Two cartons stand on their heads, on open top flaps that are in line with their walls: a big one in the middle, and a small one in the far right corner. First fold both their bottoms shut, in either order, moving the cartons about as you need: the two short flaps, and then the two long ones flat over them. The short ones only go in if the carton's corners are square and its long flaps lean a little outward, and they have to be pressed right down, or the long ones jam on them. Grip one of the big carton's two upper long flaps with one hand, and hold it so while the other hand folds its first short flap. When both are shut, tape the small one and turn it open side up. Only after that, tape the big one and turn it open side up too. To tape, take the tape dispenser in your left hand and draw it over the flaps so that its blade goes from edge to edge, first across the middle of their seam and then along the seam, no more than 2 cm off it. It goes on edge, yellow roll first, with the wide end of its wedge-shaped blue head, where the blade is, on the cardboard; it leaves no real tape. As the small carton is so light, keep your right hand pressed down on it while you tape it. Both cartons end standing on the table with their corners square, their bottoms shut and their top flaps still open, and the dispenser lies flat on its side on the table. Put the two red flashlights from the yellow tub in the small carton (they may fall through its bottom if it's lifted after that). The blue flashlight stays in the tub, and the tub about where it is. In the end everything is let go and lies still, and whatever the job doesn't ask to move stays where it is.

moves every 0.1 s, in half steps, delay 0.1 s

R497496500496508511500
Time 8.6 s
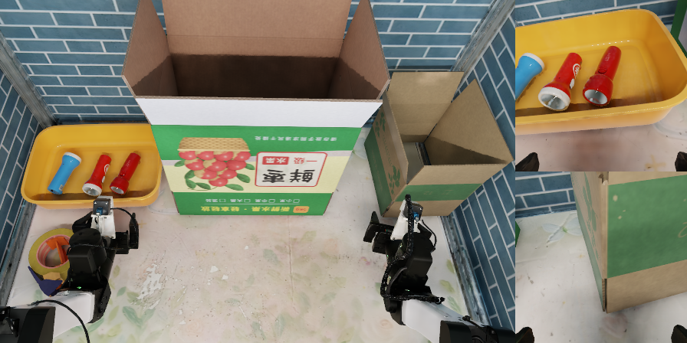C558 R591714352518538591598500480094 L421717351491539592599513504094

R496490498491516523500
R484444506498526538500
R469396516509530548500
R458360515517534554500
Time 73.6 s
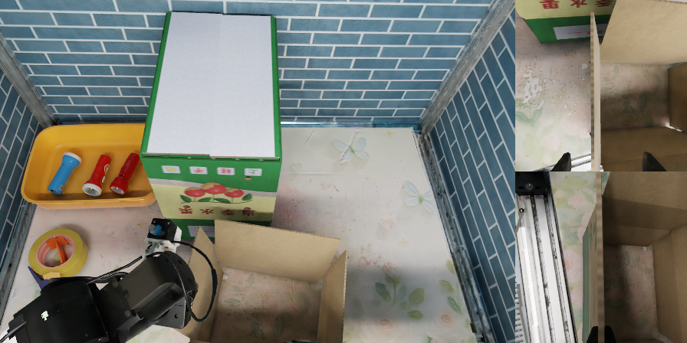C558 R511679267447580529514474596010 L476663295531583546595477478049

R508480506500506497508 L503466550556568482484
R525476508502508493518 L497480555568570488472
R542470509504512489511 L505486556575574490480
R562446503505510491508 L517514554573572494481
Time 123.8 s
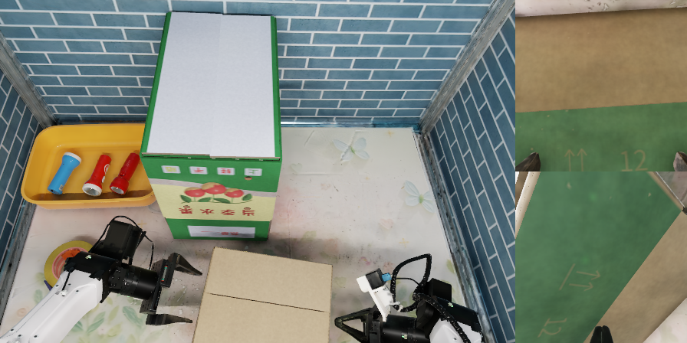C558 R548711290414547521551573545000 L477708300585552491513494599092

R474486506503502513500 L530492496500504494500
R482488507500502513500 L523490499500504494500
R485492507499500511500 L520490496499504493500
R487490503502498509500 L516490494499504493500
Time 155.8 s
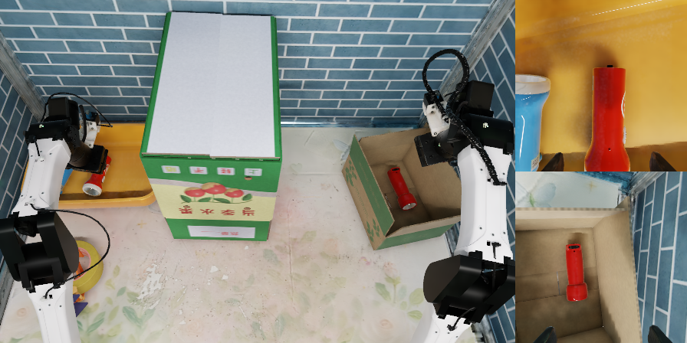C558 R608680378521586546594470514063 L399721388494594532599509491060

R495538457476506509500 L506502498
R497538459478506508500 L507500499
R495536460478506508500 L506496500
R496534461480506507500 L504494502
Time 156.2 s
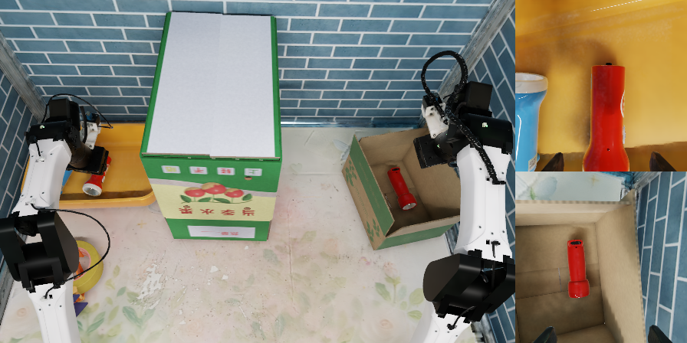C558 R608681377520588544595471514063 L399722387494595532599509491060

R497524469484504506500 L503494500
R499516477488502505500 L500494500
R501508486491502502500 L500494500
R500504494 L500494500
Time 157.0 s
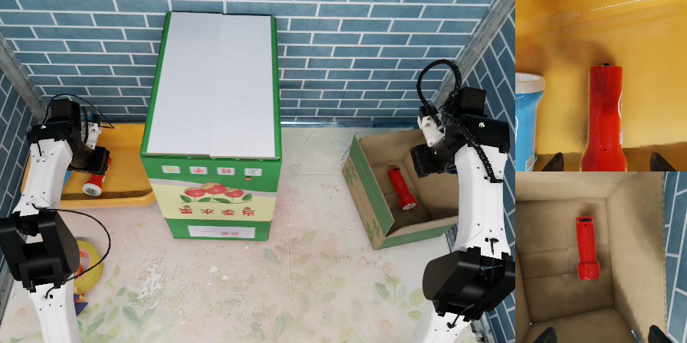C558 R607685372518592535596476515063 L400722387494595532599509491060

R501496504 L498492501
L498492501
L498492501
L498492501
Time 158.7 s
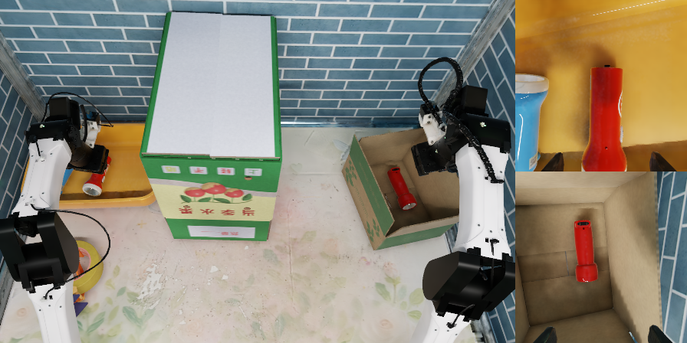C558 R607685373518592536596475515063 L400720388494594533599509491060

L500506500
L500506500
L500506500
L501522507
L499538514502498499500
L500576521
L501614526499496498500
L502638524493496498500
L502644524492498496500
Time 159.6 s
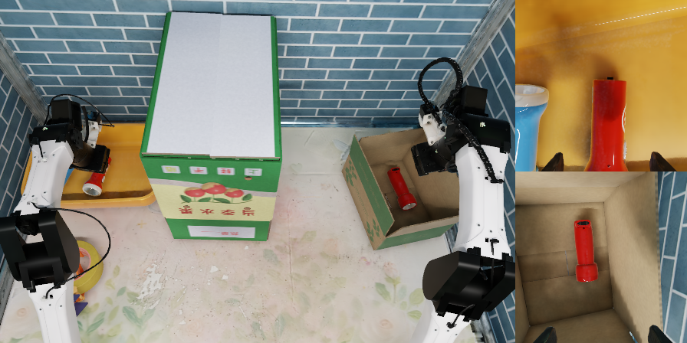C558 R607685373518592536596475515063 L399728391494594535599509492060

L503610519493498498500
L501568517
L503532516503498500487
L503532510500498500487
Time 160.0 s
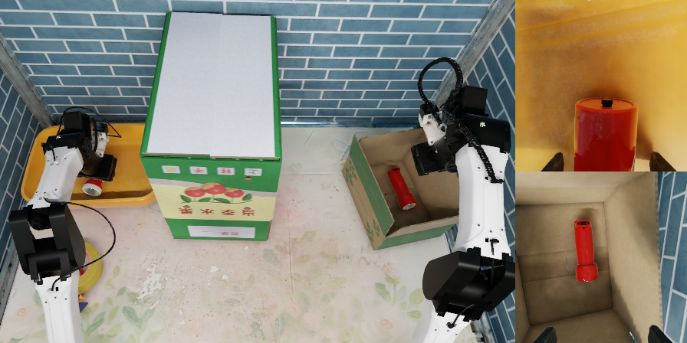C558 R607685373518592536596475515063 L399738393494594533599509492057

L504536502496498498472
L504536499496498498479
L505538493493498498477
L505538488490500498481
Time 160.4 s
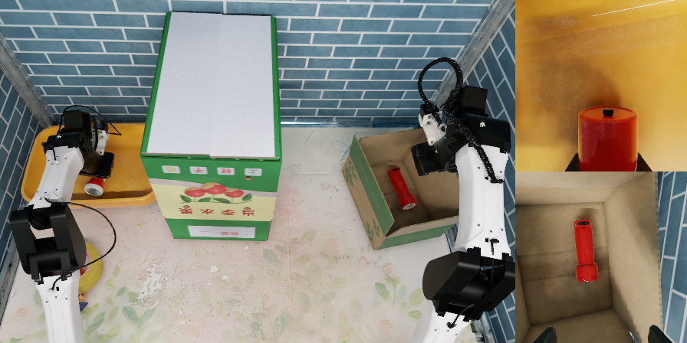C558 R607685373518592536596475515063 L399737394494594534599509492034

R494498500503500503500 L506516476487500497481
R489498499502500506500 L509496467483500496481
R466496487503500519500 L508458472490500498490
R441486476506502529500 L504422486499500498490
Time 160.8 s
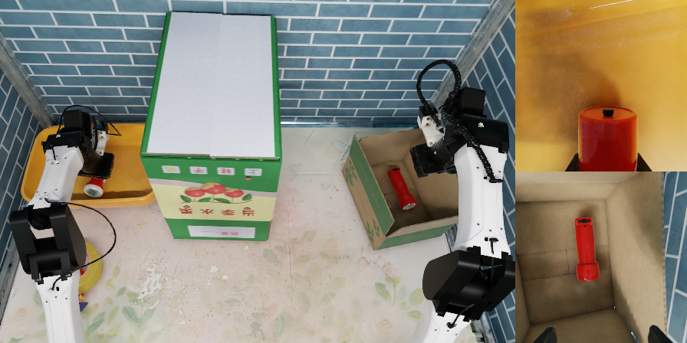C558 R607686372518592534596476515063 L400737392495595531599508492034

R414478460508502540500 L501388502515500503490
R392456452513504547500 L500354513531500506490
R381438454519504547500 L511332501540498501490
R377436456520504549500 L520318496547498497490
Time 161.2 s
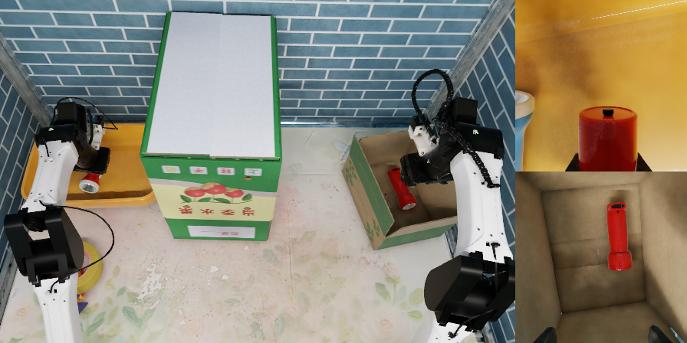C558 R597689366503595531599492513063 L400726391494594534599509493034

R379448455517504551500 L549344472541496481490
R382458455512504552500 L576374454534498466490
R381462454511504553505 L598418423521498454490
R379460452509504555505 L607444403512496446490
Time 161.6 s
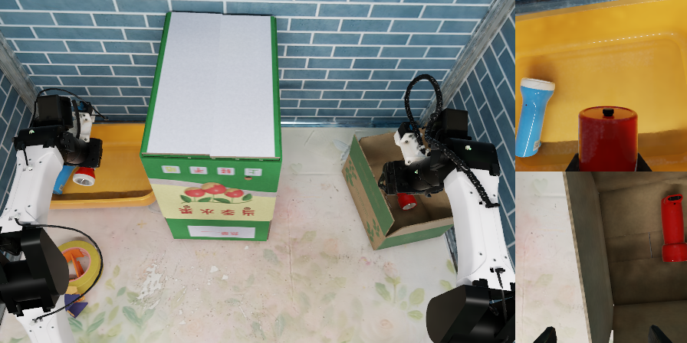C558 R580686358484593534599513511064 L406704384500588548600502496034

R380460450509502555500 L602456388508494441490
R380458450509502558500 L596454384508494441490
R380458450508502559500 L590450383510492440490
R380458450508502559500 L587448383510492440490
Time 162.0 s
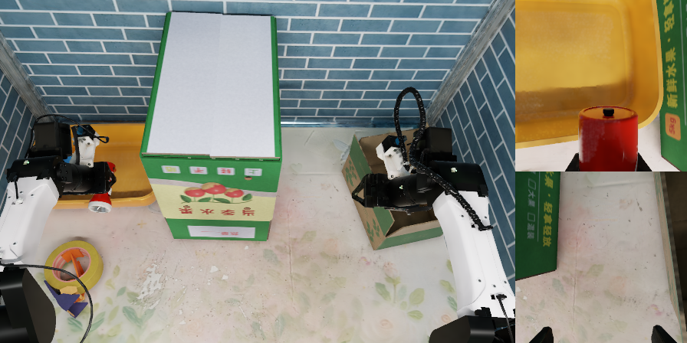C558 R564686349464587534593535509067 L420701363520586547597477500034

R381456448507500562500 L590450386510490440490
R383454447507498562500 L595454389510490440490
R385450447506498563500 L604456397510492437490
R387448446504496564500 L612456403510492437490
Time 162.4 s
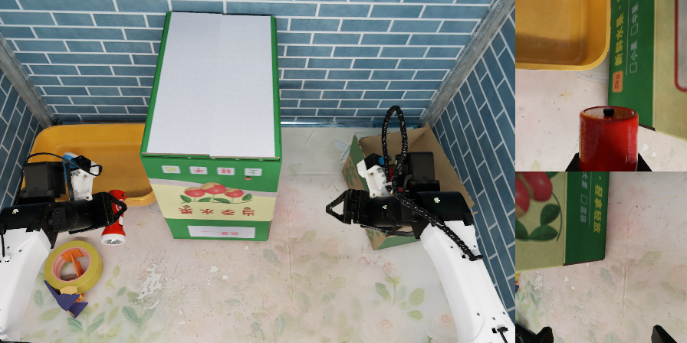C558 R546686339442574533580560507067 L435695340541576551586449507034

R389444442503494566505 L621452417510496434490
R395442440503492566505 L626450426512496433490
R399436439501490567500 L632444439512500430490
R403434437501488567500 L637438448512504427490
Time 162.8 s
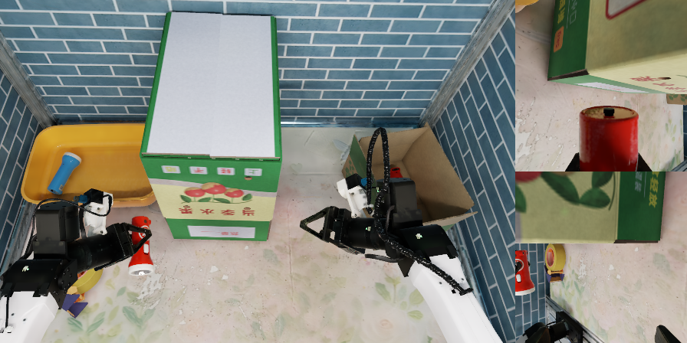C558 R533685329426559531564577505072 L451692326557562553571429507034

R409430435501486567500 L638424465512508424490
R415426433503484566500 L634414476513510422490
R423420429503482566500 L630412493510512424490
R430414426503480566500 L622414502508512425490
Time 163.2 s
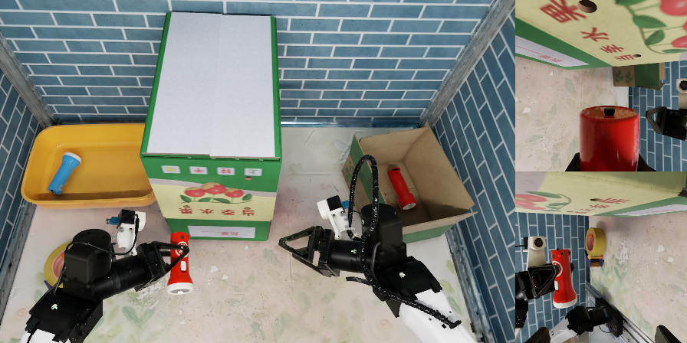C558 R520684318411538524540592502072 L473687317577540549545411503034

R440416425500482562500 L608420514506510432490
R450418425499482558500 L592430517505510441490
R450430437500486547500 L565438519508506454490
R451440447500488537500 L544444515510502465490
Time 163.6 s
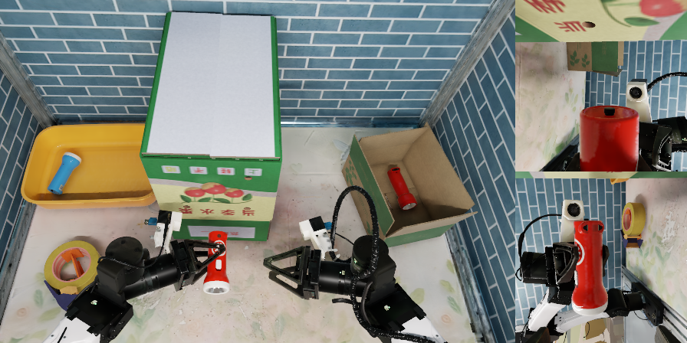C558 R510681307403517516517599497072 L491683317589520541519402506034

R455454468502492524500 L523456509512500477490
R464468485504496515500 L509468505511500485490
R480476498506500510500 L503474503509498489490
R490474501508500509500 L500480503509498492490
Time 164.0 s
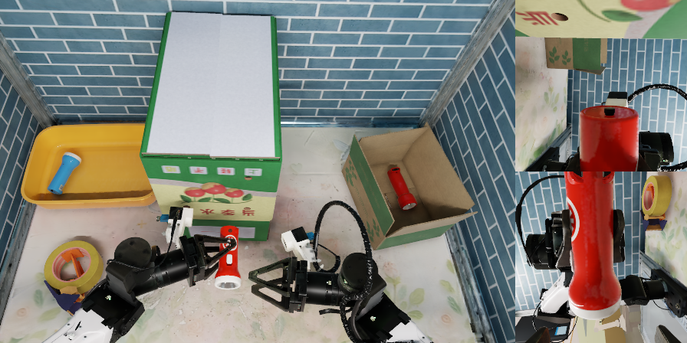C558 R503680301401509509508599494072 L495679318591512540510401505034

R497470500509500508500 L500484503508498494490
R497472497509500508500 L500484503509498495490
R497474497508500506500 L500486503509498495490
R499474496508500506500 L500486503509498495490
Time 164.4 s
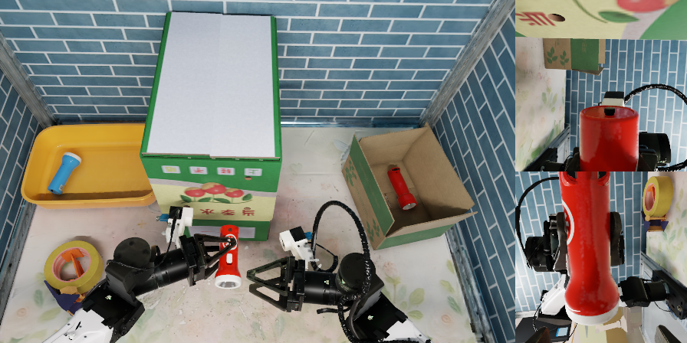C558 R502679301401508509507600494072 L495679319591511540510401505034

R499476496508500506500 L500488500509500495490
R500478497507500505500 L500494500
R500482497505500503500
R500490500
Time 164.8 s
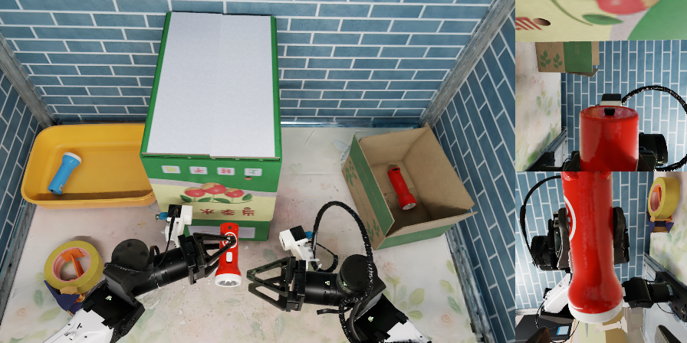C558 R502677301401506510505600497072 L495677319591507541508400501034

R498492501
R498496501
R498496501
hold
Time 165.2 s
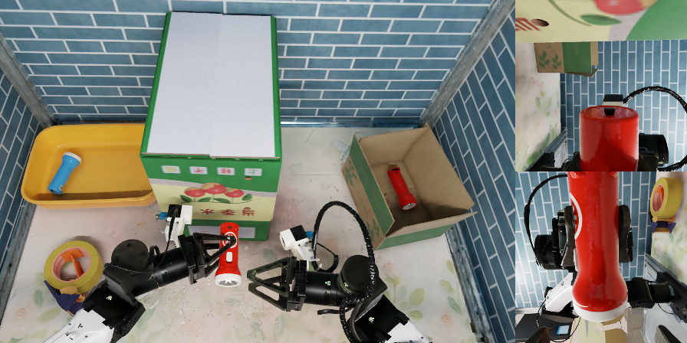C558 R502676301401505510505600498072 L495677319591507541507400501034

hold
hold
hold
hold
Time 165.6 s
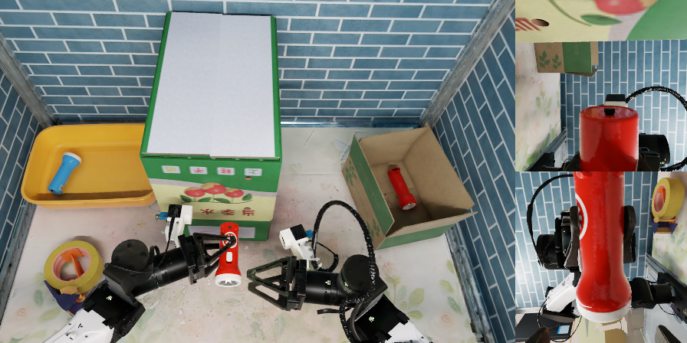C558 R502676301401505510505600498072 L495677319591507541507400501034

hold
R486490509503504503500
R473480517507508505500
R443480513505506506500
R422486510504504505500
R427496506503502503500
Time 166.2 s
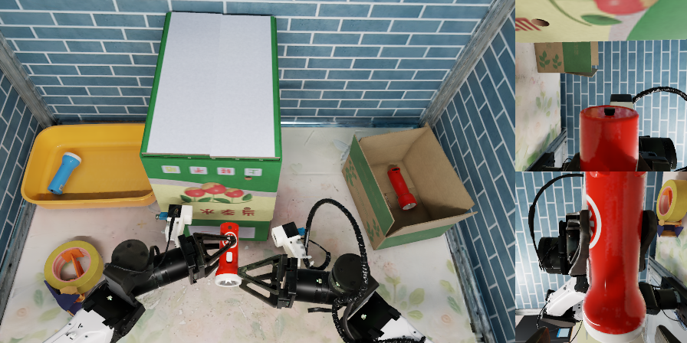C558 R496674301401504510504600500072 L495677319591507541507400501034

R444500508500502503500
R474498509500504503486
R488496507500502503486
R497496505500502503471
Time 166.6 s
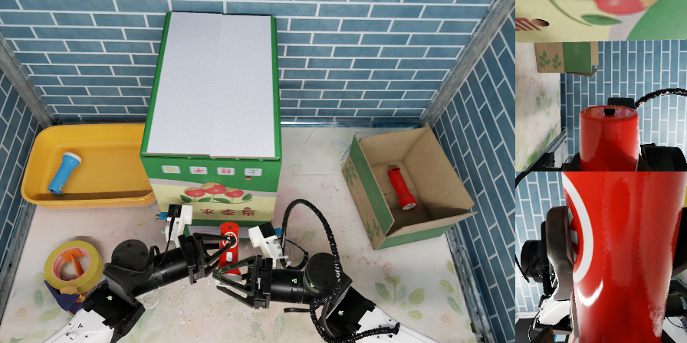C558 R487675301400505509505600499062 L495677319591507541507400501034

R498490504503502503479
R498484504505502506477 L500506500
R498482501505500506480 L500506500
R498482501505500506480 L500506500
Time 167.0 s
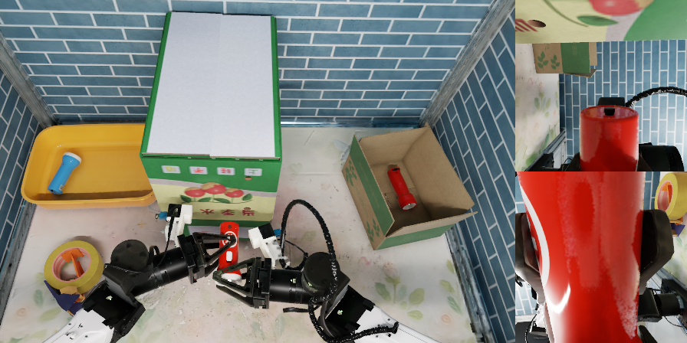C558 R487677301401507509506600497047 L495676319591506541507400500034

R498482501505500506480 L500506500
R498482501505502506490 L500506500
R498482501505500506490 L502506499
R500482503505500506490 L502506499
R498482501505500506490 L500506500
R498482501505500506490 L500504500
R498482501505500506490 L500504500
R498484501505500506490 L502504499498500501514
R500484500505500506490 L500504497497500503511
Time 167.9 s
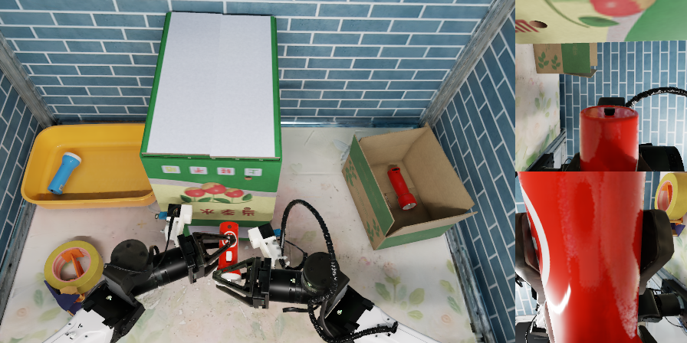C558 R487677301401506509506600497047 L495677319591506541507400501035

R507496496503498500490 L498506491497504503523
R515516490501496492490 L494506484495506504513
R547550487499494474490 L472510466497512505509
R580582483497494459490 L451508447500518506500
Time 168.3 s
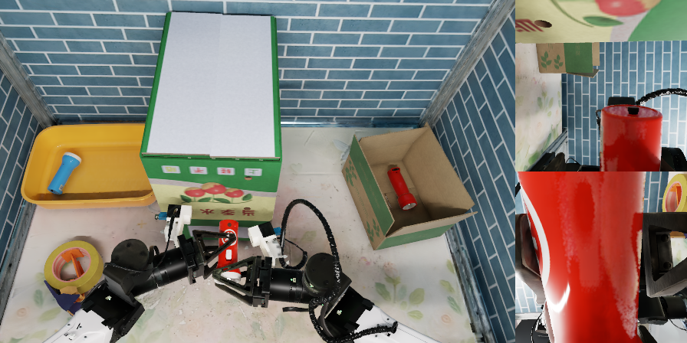C558 R488674300400504507504600500047 L495677318591508540509400501058

R615582497505500444490 L417504460516514510496
R635582509510506434490 L395506481527510514495
R639590507505504425490 L381488526548504517486
R638598502501502421490 L374474556565502521488
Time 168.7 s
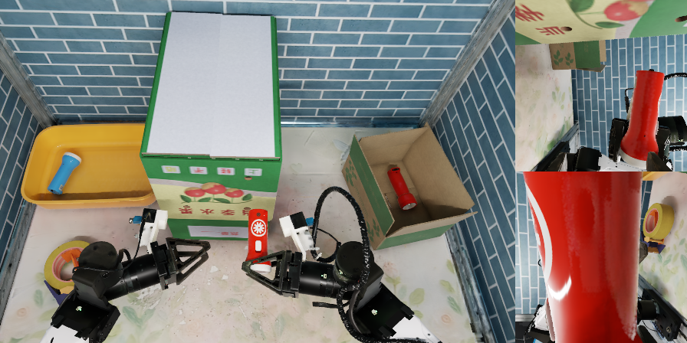C558 R505670307403516520520597517047 L477678317590511541515401493050

R643610518495504416490 L370472578572500526482
R649612529492506413490 L370464588575498531488
R651602540488504414490 L377462603579496535483
R645598543485500416490 L386462616580496540489
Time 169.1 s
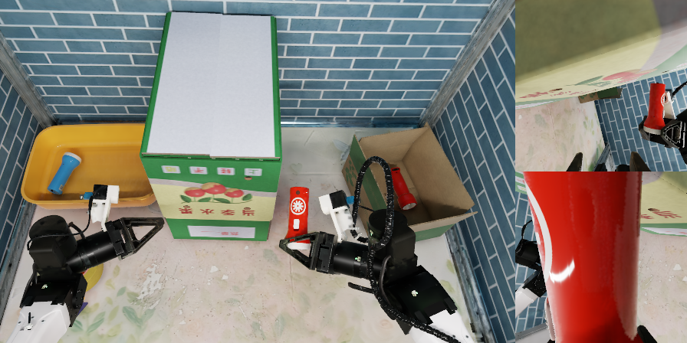C558 R525672322417541537552581526047 L454679334585511552530409471028

R638596533477494423490 L411468640577494542484
R633590525475492430490 L426468658576492544489
R632578520472490435490 L461470666572494542489
R632570515471490441490 L482470672569492542494
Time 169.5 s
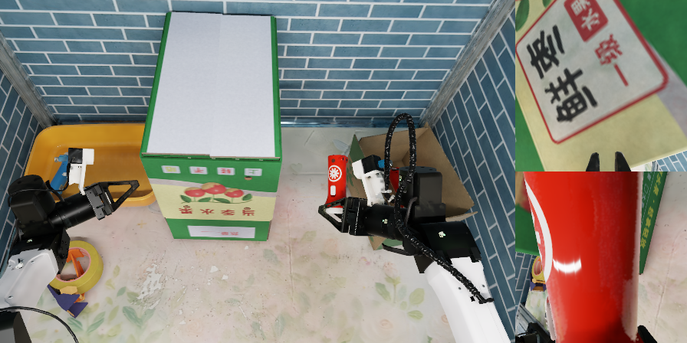C558 R544674338436562545576560526047 L442679355582511557544424452010

R631562510471490443490 L503472669566494539492
R630558506469490445490 L518474665565494537500
R629554504468490449490 L519478644557494531500
R627552506467490452490 L515480623549494524500
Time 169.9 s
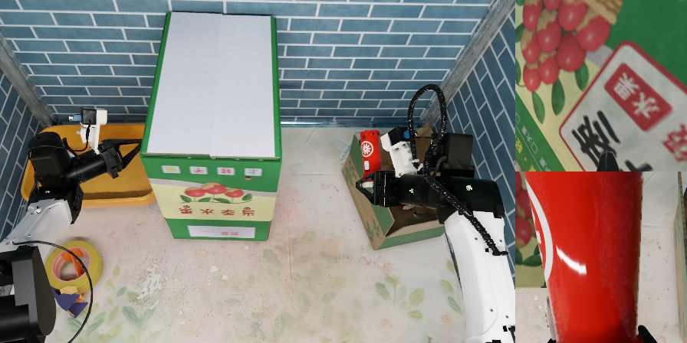C558 R565674354458575551591532527047 L443680381580510559555448435000

R628554503467492454490 L507478586538494518500
R623556501466492456490 L502476558530494511500
R617562499464492463490 L499478530521496506500
R611570498462494467490 L497478518515496503500
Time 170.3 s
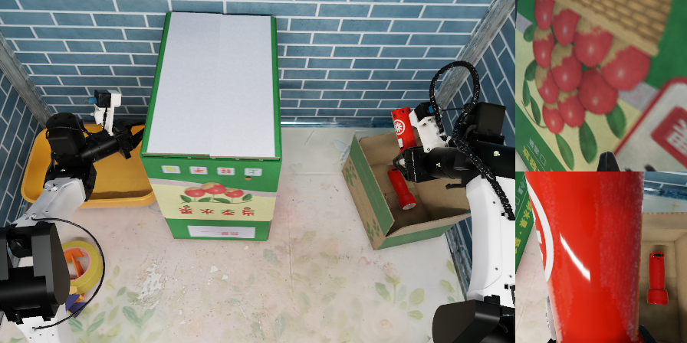C558 R588672367481581556596504527047 L446680394579508561559461429000

R576614473449496483490 L497478513514496501500
R543652451438496497490 L497478513513496503500
R508686431427496512490 L497478513513498503500
R490704425422498519490 L499478511513498503500
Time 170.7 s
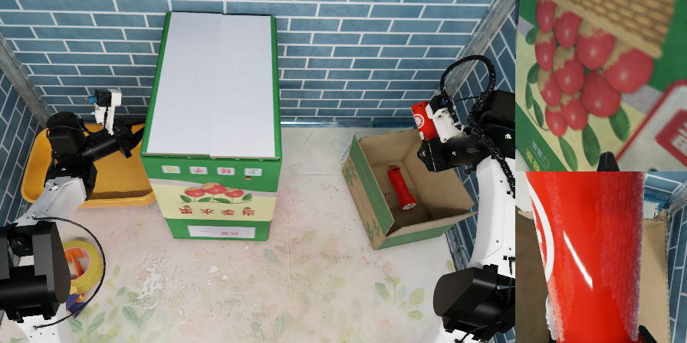C558 R603678375494585553596490526047 L445680394578508561560463429000

R478708427424498522490 L498480510511498501500
R473700431431500521490 L500488506507498499500
R466682432440500519490 L498494504
R458668428446500519490 L500498503
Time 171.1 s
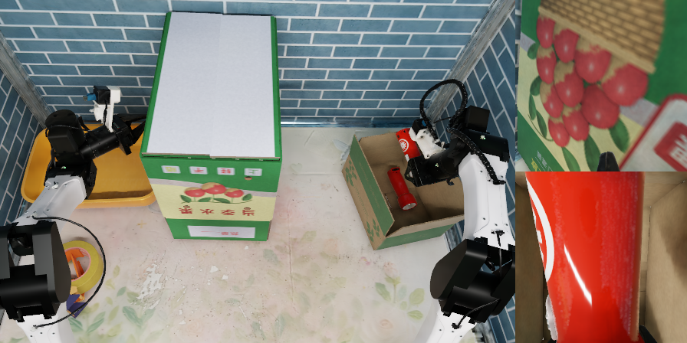C558 R604703374492593535596498528047 L445678395578505562560467427000

R451656423450500518490
R452652418450502518490
R458634413452502517490
R464620410452502517490
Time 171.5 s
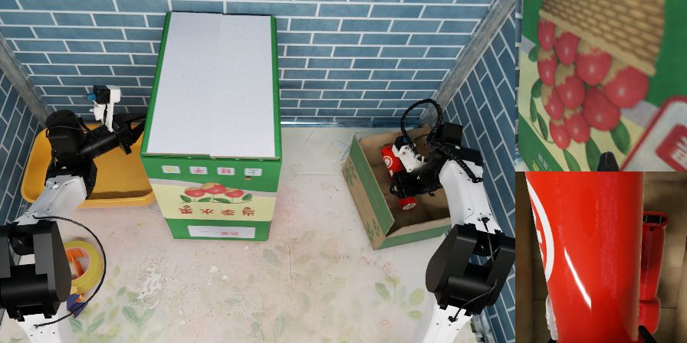C558 R600720374490596527596502529047 L445677396578505563561468427000

R468594409454504517490
R471578407456504516490
R470564405456504516514
R469558404454502517507
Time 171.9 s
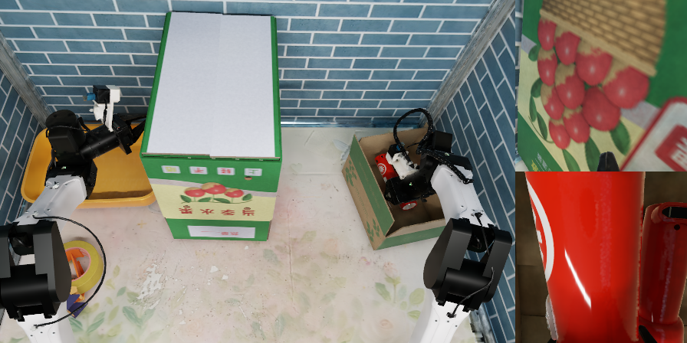C558 R600728374489596526596503529047 L445677396578505563560467428000

R468552399453502519515
R467552392450502518507
R466524388449502520506
R466494385449502520500
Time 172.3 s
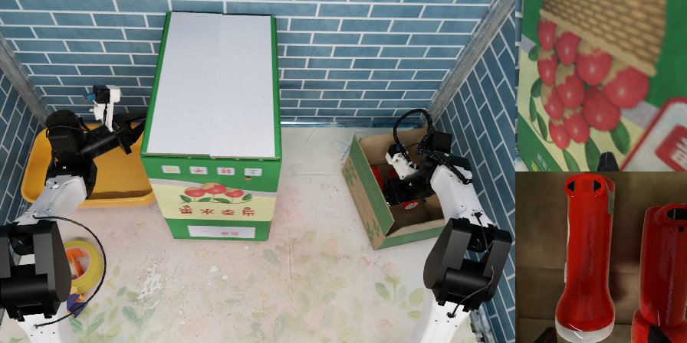C558 R600728374490596526596502529062 L445677396578505563560467428000

R474458388453502519500
R486426397460502518500
R493402404472502516500
R495386410479500515500
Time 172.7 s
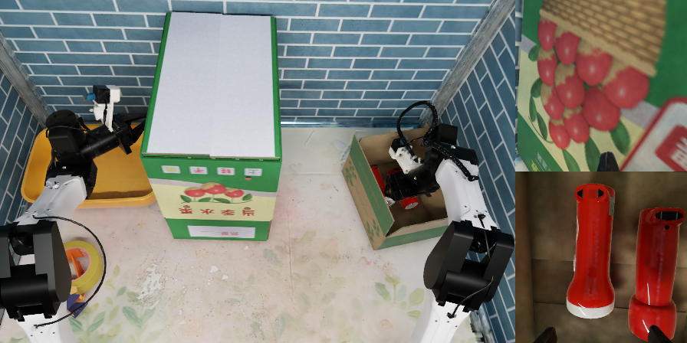C558 R600719374489596526596503529063 L445677396578505563560467428000

R489386412486500514500 L499506498
R479394416489498515500 L500510497497500500500
R469418416486498514500 L500514497494500500500
R469436422486498514500 L500520494494500500500
